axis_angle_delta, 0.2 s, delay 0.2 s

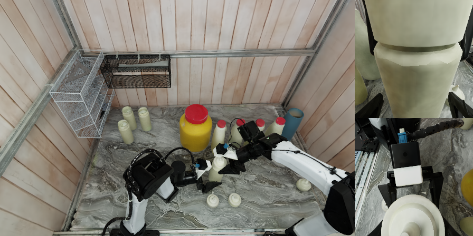R 246 -38 175, -8 74 -67, 100 8 -2, 57. L 246 -28 102, 21 -97 -8, -98 -22 0, 90. Camera -139 101 911, 66 4 -75, 3 -100 -3

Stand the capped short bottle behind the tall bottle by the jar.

right position: 0.2 -2.1 3.7; rotation: -0.07 0.37 -0.93 4.4; gripper: 1.7
left position: -0.8 2.5 -0.3; rotation: 0.64 0.57 -0.52 0.8; gripper: 9.0
